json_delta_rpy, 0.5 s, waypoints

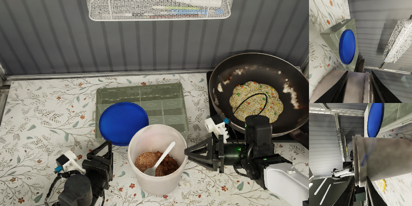R 348 -88 166, 9 98 -17, -2 -17 -99, 23. L 369 134 140, 95 -27 -17, 17 -5 98, 49. Camera -5 -8 921, 56 2 -83, 1 -100 -1

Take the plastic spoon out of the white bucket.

{"right": {"position": {"x": -13.3, "y": 1.7, "z": -4.3}, "rotation": {"roll": 1.1, "pitch": 1.9, "yaw": 3.6}, "grip": 0.00}}
